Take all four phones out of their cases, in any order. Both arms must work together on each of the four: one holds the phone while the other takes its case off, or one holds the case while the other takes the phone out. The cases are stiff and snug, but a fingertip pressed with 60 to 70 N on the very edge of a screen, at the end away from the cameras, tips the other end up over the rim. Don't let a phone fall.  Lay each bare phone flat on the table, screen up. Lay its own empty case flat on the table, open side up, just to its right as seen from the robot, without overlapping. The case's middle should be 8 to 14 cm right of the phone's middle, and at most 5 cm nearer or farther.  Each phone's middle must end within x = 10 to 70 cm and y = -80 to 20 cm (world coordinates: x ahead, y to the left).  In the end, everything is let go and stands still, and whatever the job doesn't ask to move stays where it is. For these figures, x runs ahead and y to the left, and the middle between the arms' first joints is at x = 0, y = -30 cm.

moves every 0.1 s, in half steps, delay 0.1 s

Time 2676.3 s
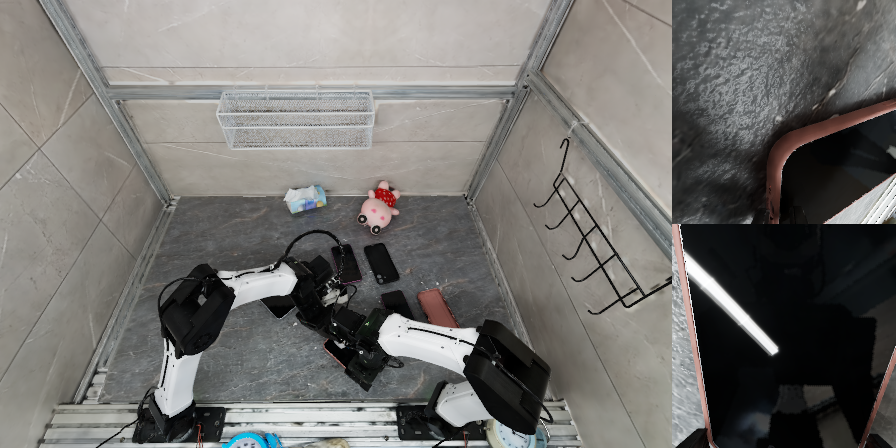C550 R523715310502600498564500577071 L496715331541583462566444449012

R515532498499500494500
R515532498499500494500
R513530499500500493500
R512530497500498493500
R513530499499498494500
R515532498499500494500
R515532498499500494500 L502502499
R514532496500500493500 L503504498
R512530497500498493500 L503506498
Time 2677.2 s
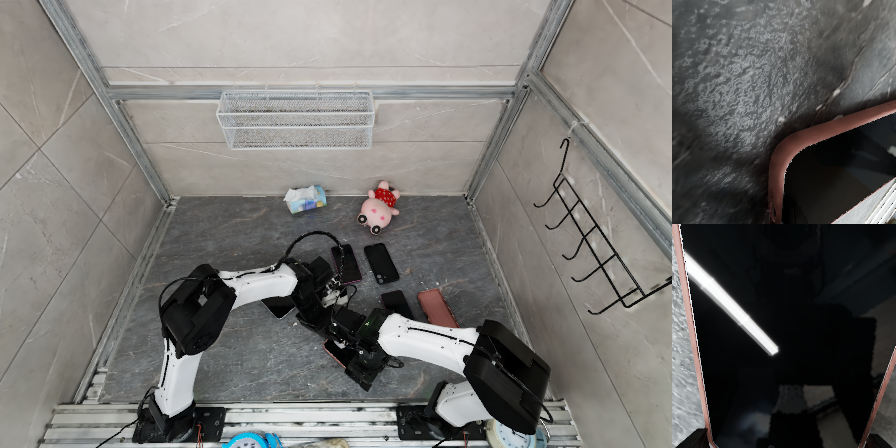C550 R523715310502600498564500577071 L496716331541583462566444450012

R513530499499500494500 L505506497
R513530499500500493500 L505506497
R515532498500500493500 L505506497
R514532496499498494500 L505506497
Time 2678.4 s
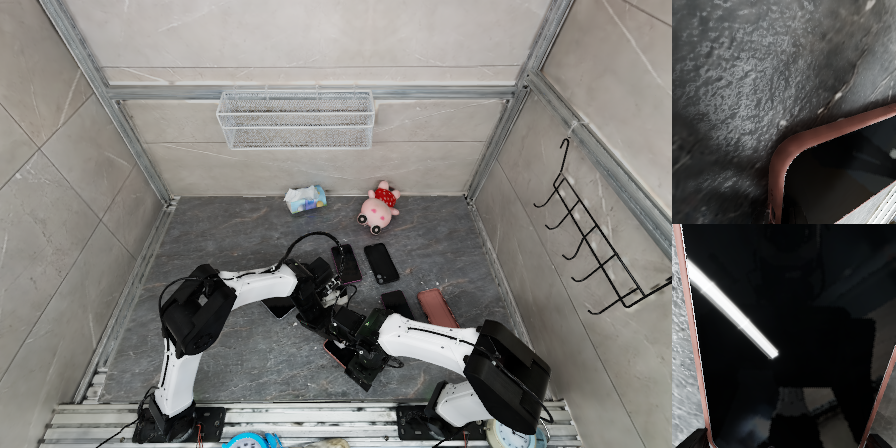C550 R523715310501600498564500577071 L497716331541583462566444450012

R514530501500498493500 L507536489502506503500
R515532498500498493500 L508542486503506505500
R515532498500498493500 L510548485503506505500
R515532498500498493500 L508548486503506505500
R514530501500498493500 L509554483503508505500
R514530501500498493500 L510558482503508505500
R513530499500498493500 L511564480504508507500
R515532498500498493500 L511570480504510507500
R515532498500498493500 L511570480504510507500
R515530498500498493500 L511570480504510507500
R514530501500498493500 L511570480504510507500
R514530501500498493500 L511570480504510507500
R513530499500498493500 L511570480504510507500
R515532498500498493500 L511570480504510507500
R515532498500498493500 L511570480504510507500
R516532500500498493500 L511570480504510507500
R514530501500498493500 L511568480504510507500
R514530501500498493500 L513574479504510507500
R513530499500498493500 L517578478506510506500
R515532498500498493500 L519582477506512506500
R515532498500498493500 L522584478507512505500
R516530500500498493500 L522584478507512505500
R514530501500498493500 L522584478507512505500
R513530499500498493500 L522584478507512505500
R515530498500498493500 L522584478507512505500
R515532498500498493500 L522584478507512505500
R515530498500498493500 L522584478507512505500
R513530499500498493500 L522584478507512505500
R514530501500498493500 L522584478507512505500
R514530501500498493500 L522584478507512505488
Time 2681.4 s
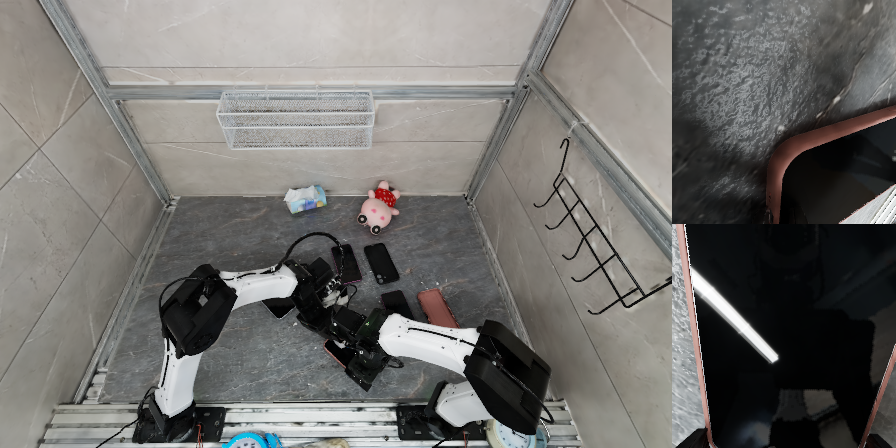C550 R523715310501600498564500577071 L497717331542583463566444450012

R515532498500498493500 L522584478507512505488
R515532498500498493500 L521584476507512505490
R515532498500498493500 L519580477506512506490
R514530501500498493500 L519580477506510506490
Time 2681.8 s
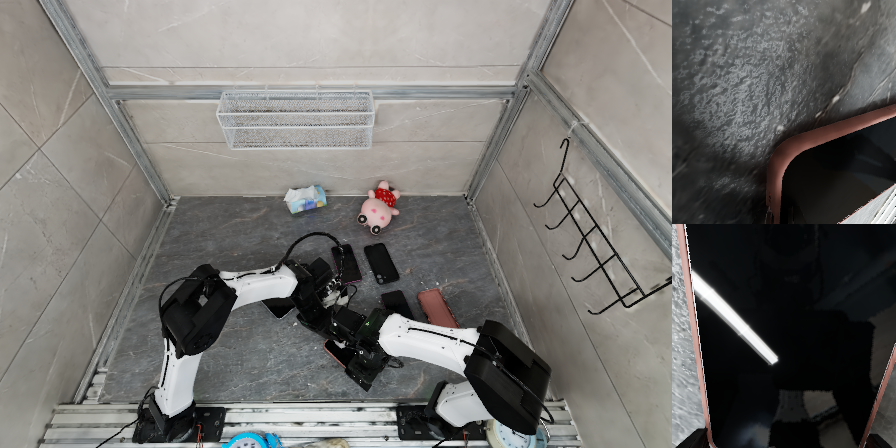C550 R523715310501600498564500577071 L497717331542583463565444449011

R514530501500498493500 L520580479506510506491
R514530501500498493500 L519580477506510506491
R515532498500498493500 L519580477506510506491
R515532498500498493500 L519580477506510506491
R515532498500498493500 L519580477506510506491
R514530501500498493500 L519580477506510506491
R514530501500498493500 L519580477506510506491
R514530501500498493500 L519580477506510506491
R515532498500498493500 L519580477506510506491
R515532498500498493500 L513582486508508509491
R513532499500498493500 L508584490510506513491
R514530501500498493500 L504586495511506515491
R514530501500498493500 L501588497511504515491
R515532498500498493500 L498590501512504516491
R515532498500498493500 L494592506516504519491
R513530499500498493500 L490594511517502520492
R514530501500498493500 L492594510517502520492
R514530501500498493500 L492594510517502520492
R515532498500498493500 L492594510517502520492
R515532498500498493500 L492594510517502520492
R515532498500498493500 L492594510516504519492
R514530501500498493500 L492594510516504519492
R514530501500498493500 L491594508517504520492
R514530501500498493500 L491594508517502520492
R515532498500498493500 L491594508515502521492
R515532498500498493500 L491594508514502520492
R515532498500498493500 L491594508514502520492
R513530502500498493500 L491594508514504520492
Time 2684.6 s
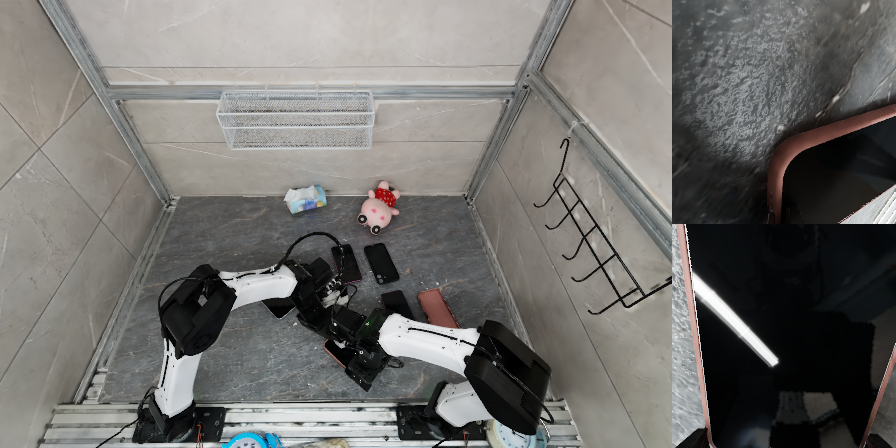C550 R523715310501600498564500577071 L497716331542583463565444448008

R514530501500498493500 L491594508516504519492
R514530501500498493500 L491594508514502520493
R515532498500498493500 L491594508514502520493
R515532498500498493500 L491594508514502520493
R515532498500498493500 L491594508514502520493
R514530501500498493500 L491594508514502520493
R514530501500498493500 L491594508514502520493
R514530501500498493500 L492594507514504520493
R515532498500498493500 L491594508514504520493
R515532498500498493500 L491594508515504521493
R515532498500498493500 L492594507515502521493
R514530501500498493500 L491594508514502520493
R514530501500498493500 L491594508514502520494
R514530501500498493500 L492594507514504520494
R513530499500498493500 L492594507514504520494
R515532498500498493500 L492594507514504520494
R515532498500498493500 L492594507514504520494
R516544495498498492500 L492594507514504520494
R516558491496498493500 L492594507514504520495
R517572490496498493500 L492594507514504520495
R519586489496498493500 L492594507514504520495
R521592488496498493500 L492594507514504520495
R521596488496498493500 L492594507514504520495
R521596488496498493500 L492594507514504520495
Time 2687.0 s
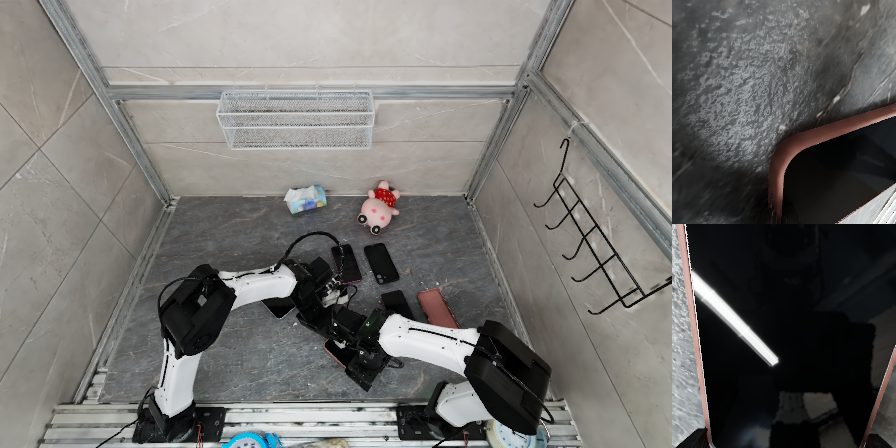C550 R523716310501600499564501577071 L497716331542583464565444448006

R522598487496498493500 L492594507514504520495
R522596487496498493490 L492594507514504520496
R521596485496498493490 L492594507514504520496
R522594487496498493491 L492594507514504520496
R522600487496498493492 L491596505514504520496
R522598487496498493492 L492596507514504520496
R522598487496498493490 L492596507514504520496
R521588488496498493490 L492596507514504520496
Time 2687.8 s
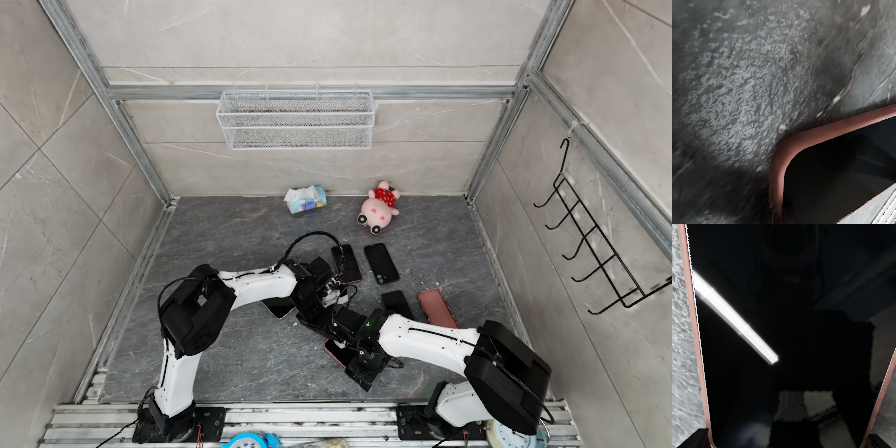C550 R523715310501600498564501577068 L497716331542583464565444448005

R524588486494498490494 L491594505514504520497
R517566490496498493506 L493596504514504520500
R516552491496498493506 L490596503515506521500
R514530492496498493505 L490592503514504520500
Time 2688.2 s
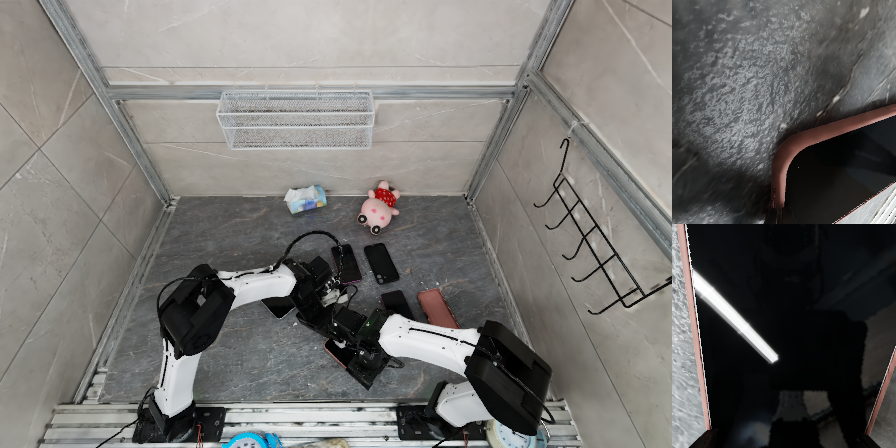C550 R523715310501600499564500577063 L497716332542583464565444449002

R514514492496498493500 L490592503514504520499
R514514492496498493500 L490592503514504520500
R517522490495498491500 L490590503514506520500
R518530487492498491500 L490590503514506520500
R520536486492498491500 L490590503514504520500
R500500500500500500500 L490592503514504520500
R500500500 L490590503514504520500
R502502499 L490590503514504520500
R503502498 L490590503514506520500
R503500498 L490590503514506520500
R503498498 L490590503514504520500
L490590503514504520500
L490590503514504520500
L490592503514504520500
L490592503514504520500
L490590503514506520500
L490590503514504520500
L490590503514504520500
L490590503514504520500
L490590503514504520500
R500492500 L490590503514504520500
R500482500 L490590503514504520500
R500476500499500498520 L490590503514504520500
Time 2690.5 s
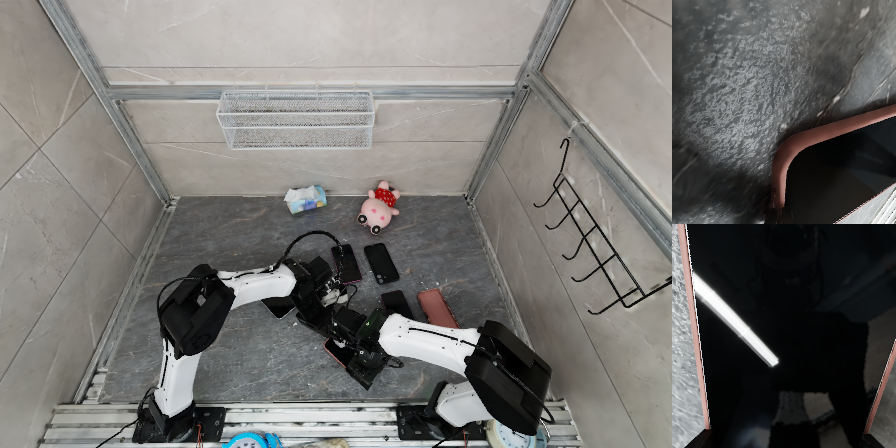C550 R522715310501600499564500577066 L497716332542583464565444448002

R500470500499500498519 L490592503514504520500
R492474507501504502510 L490592503514504520500
R487482510503508505500 L489592504514504520500
R489488509503508505487 L489592504514504520500
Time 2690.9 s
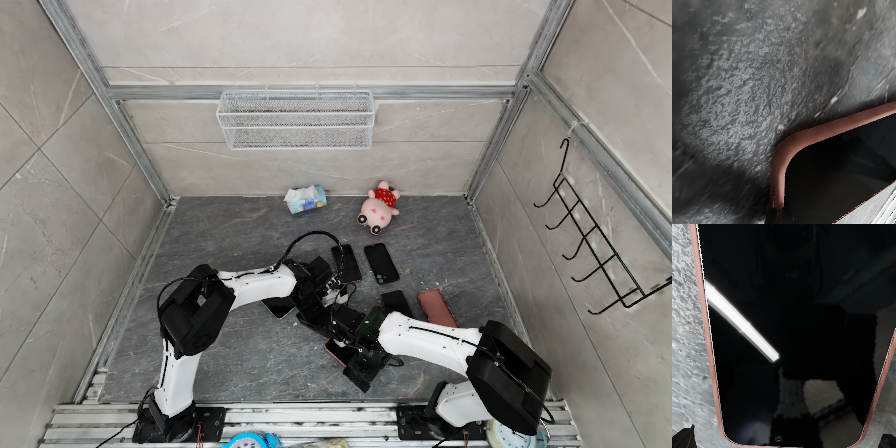C550 R523714310502600498565500576084 L497716332543583464565444448001

R491490508503506505487 L489592504514504520500
R491490508503504505492 L489592504514504520500
R491490508 L489590504514504520500
R491490508 L489592504514504520500
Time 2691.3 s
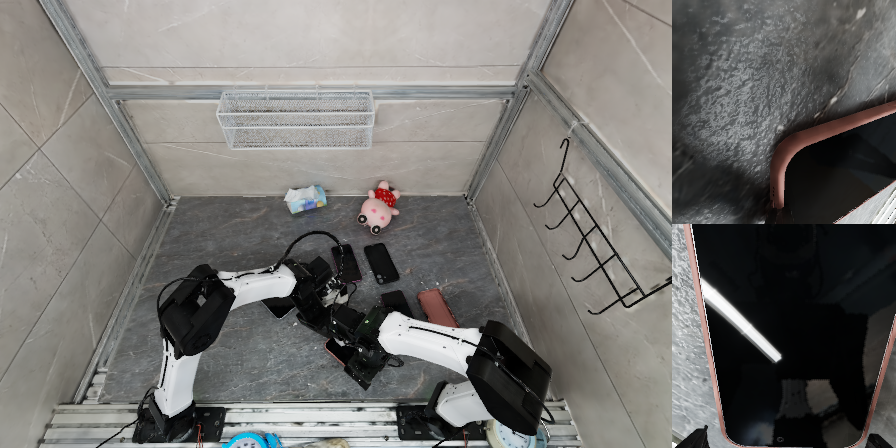C550 R523713310502600498566500575072 L497716332543583464565444448001

R491490508 L489592504514504520500
R491490508 L489592504514504520500
R491490508 L489592504514504520500
R494492506 L487592505512504521500
R498496504 L487592505512504521500
L489592504512504521500
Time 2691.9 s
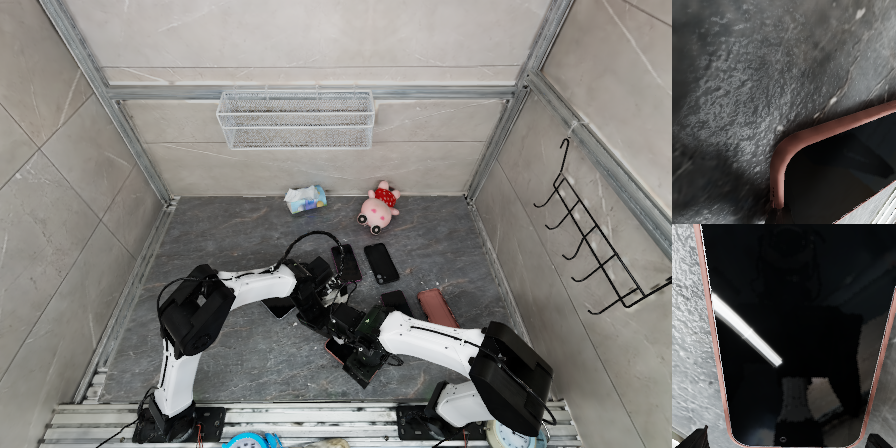C550 R522712311500600499567500574072 L497716332543583464565444448001

R499504498 L489592504512504521500
R497510495 L487590505512504521500
R498512497 L487592505512504521500
R501516497 L487592505512504521500
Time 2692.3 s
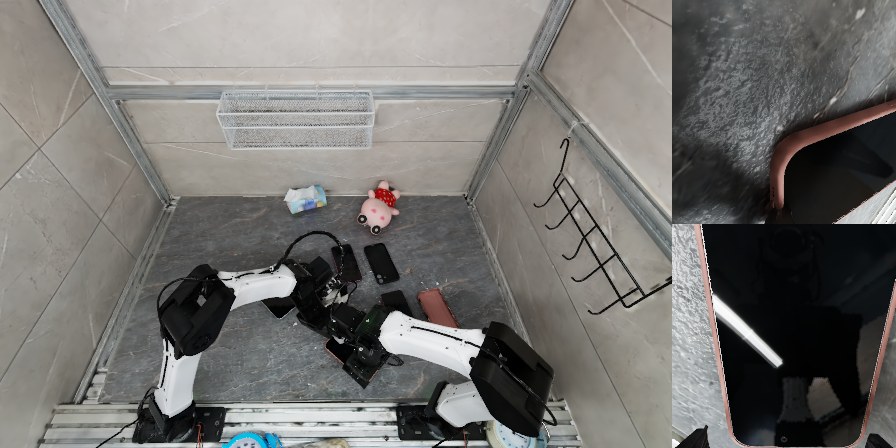C550 R521712311500600500567500574072 L497716332543583464565444448001

R504516495 L487590505512504521500
R507518496 L487590505512504521500
R509518492497498495500 L487590505512504521500
R511518491496498493500 L487592505512504521500
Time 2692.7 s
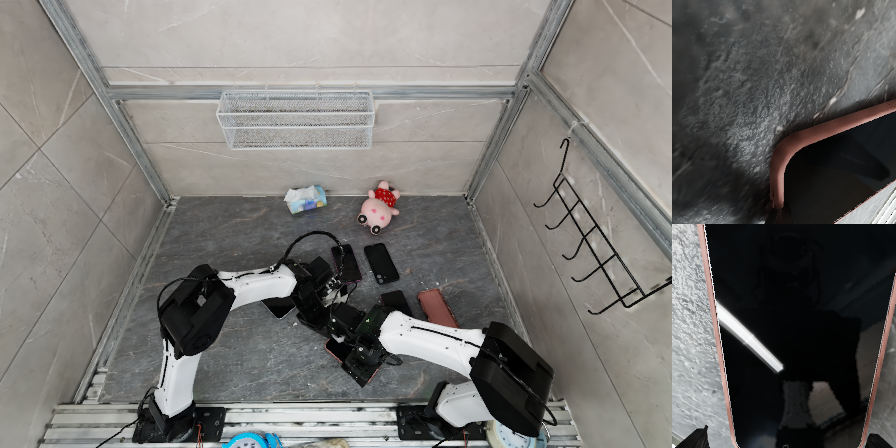C550 R520712312498600501567501574072 L497716332543583464565444448001

R510518489496498493500 L487592505512504521500
R513516490496498493500 L487592505512504521500
R511514491497498495500 L487590505512504521500
R506508494 L487590505512504521500
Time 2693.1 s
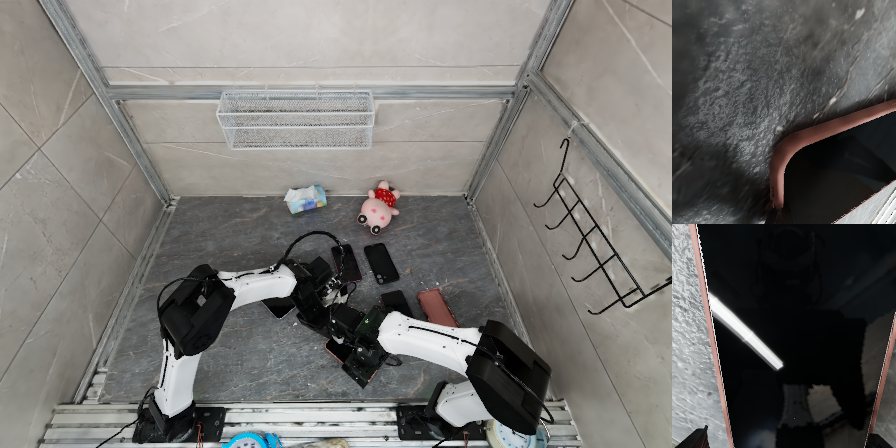C550 R521714311500600499567500574072 L497716332543583464565444448001

R501504497 L487590505512504521500
L487592505512504521500
L487590505512504521500
L487590505512504521500
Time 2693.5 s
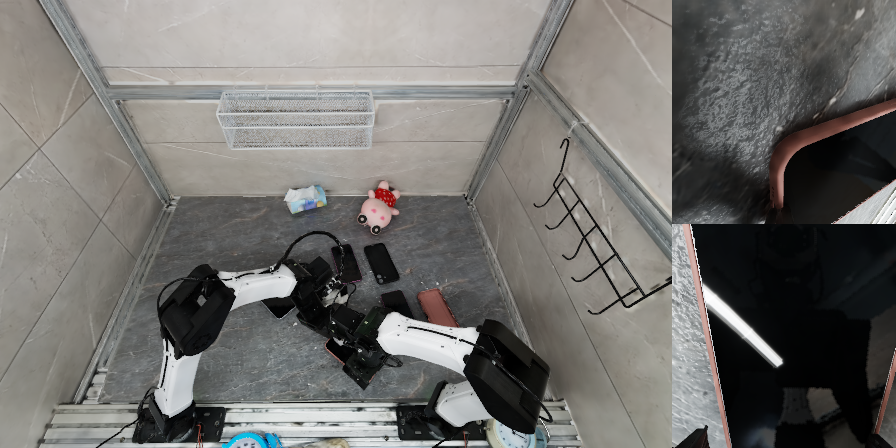C550 R522714311501600499567500574072 L497716331543583464565444448001

L487590505512504521500
R504500502500502500500 L487590505512504521500
R506500506500506500500 L487590505512504521500
R506498506 L487592505512504521500
R505500504 L487590505512504521500
R505500504 L487592505512504521500
R505500504 L487590505512504521500
R503498505 L487590505513504522500
R502498503 L487590505512504521500
R502498503 L487590505512502521500
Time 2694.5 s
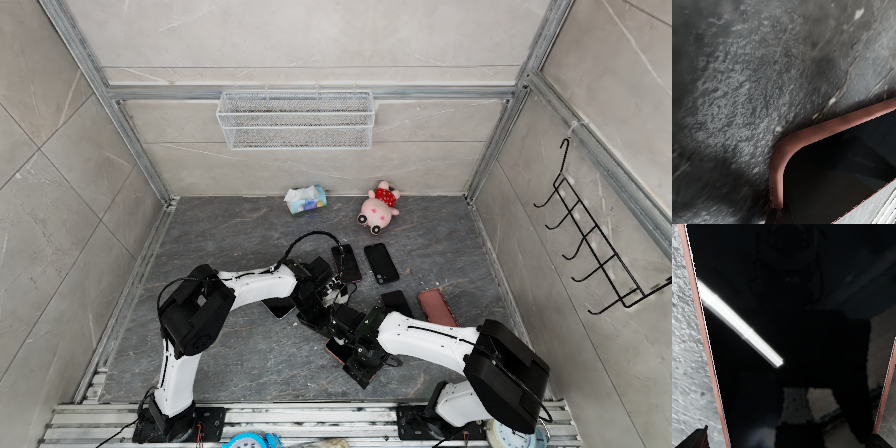C550 R522714311501600499568500573072 L497716331543583464565444448001

L487590505512504521500
L487590505512504521500
L487592505513504522500
L487592505513504522500
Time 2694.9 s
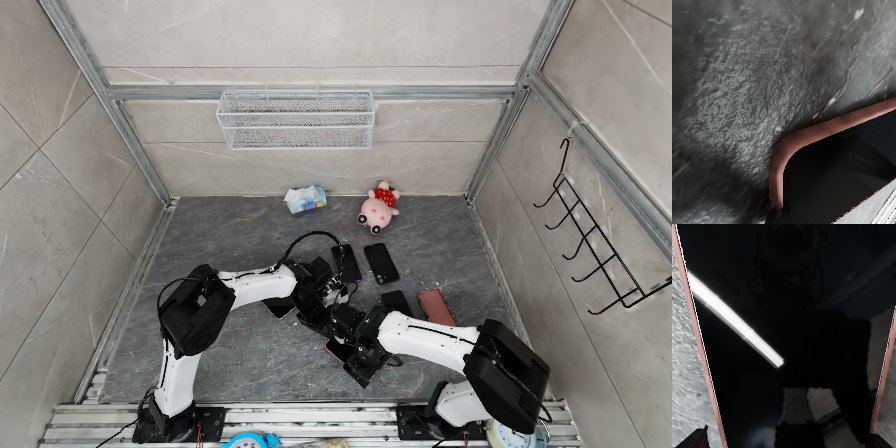C550 R522714312501600499568500573072 L497716331543583464564444448001

L487590505512504521500
R499500503 L487590505512504521500
R501500506501502502500 L487592505513504522500
R502500503 L487590505513504522500
R501500502 L487590505512504521500
L487590505512504521500
L487590505513504522500
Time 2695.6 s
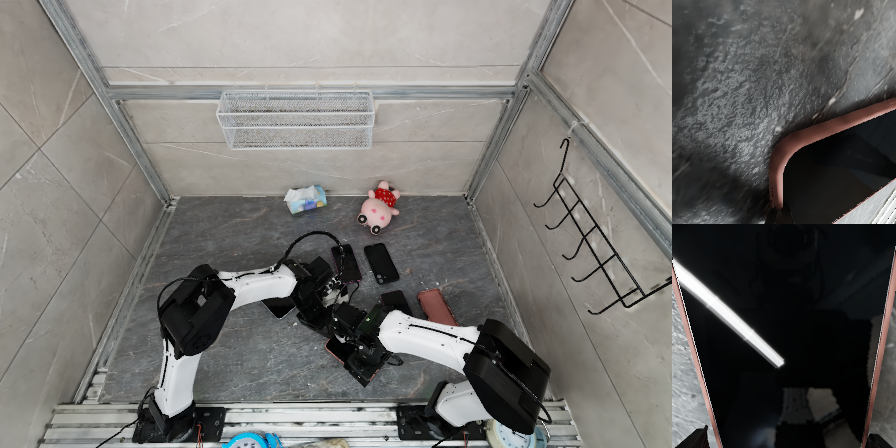C550 R523715312501600499569500572072 L497716331543583464564444448001

L487590505513504522500
L487590505512504521500
L487590505512504521500
L487590505513502522500
R500498500 L487592505513504522500
R501498502 L487590505512504521500
L487592505512504521500
L487592505513504522500
L487590505513504522500
L487590505512504521500
L487592505513504522500
L487592505513504522500
L487590505513504522500
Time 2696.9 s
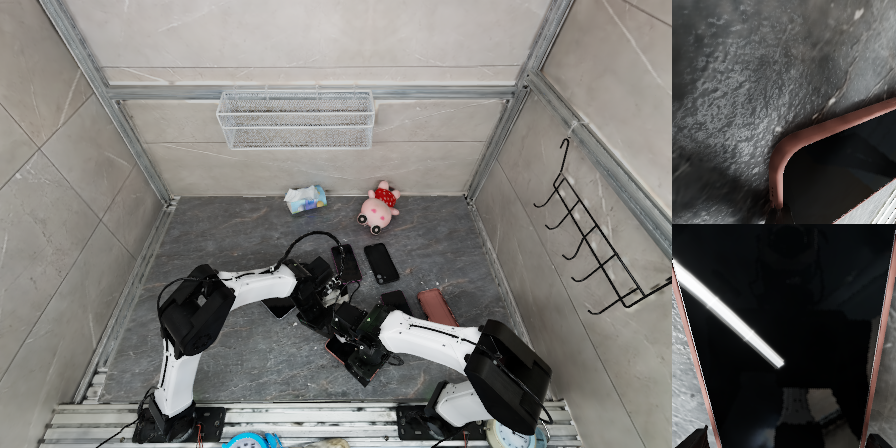C550 R523714312500600499569500572072 L497716331543583464564444448001

L487590505512502521500
R500500500500502500500 L487592505512502521500
L487592505513504522500
L487590505513504522500
L487590505512504521500
L487590505512504521500
L487592505513504522500
L487590505513504522500
L487590505512504521500
L487590505512504521500
L487592505513504522500
R501500502 L487592505513504522500
L487590505512504521500
L487590505512504521500
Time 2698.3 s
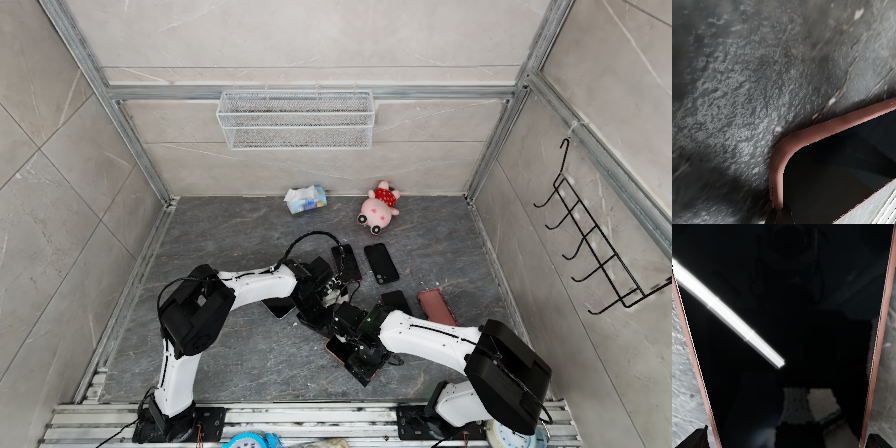C550 R523714312500600499570500572072 L497716331543583464564444448001

L487590505513504522500
L487592505513504522500
L487592505512504521500
L487590505512504521500
L487590505513504522500
L487590505513504522500
L487592505512504521500
R500502500 L487590505512504521500
R500504500 L487590505512504521500
R500506500 L487590505513504522500
R500506500 L487592505513504522500
R502510499 L487590505512504521500
R503514498498500497500 L487592505512504521500
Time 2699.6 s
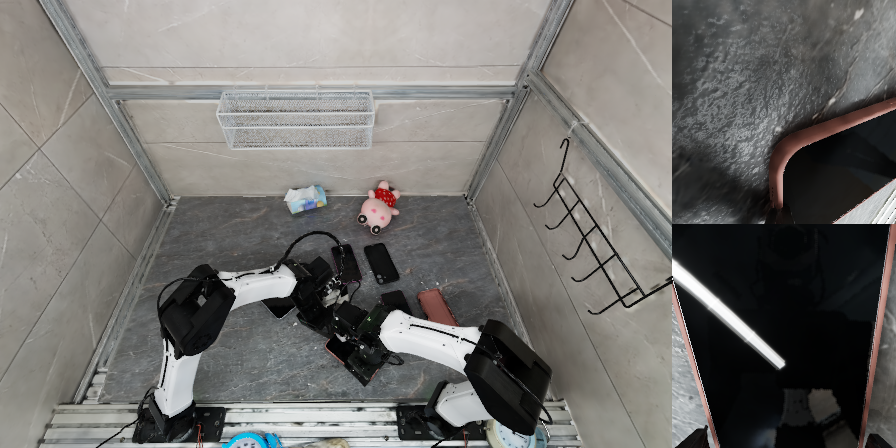C550 R523715313500600500570500572072 L497716331543583464564444448001

R507518496 L487590505513504522500
R506520494 L487590505513504522500
R506518494 L487590505513504522500
R506516494 L487590505512504521500
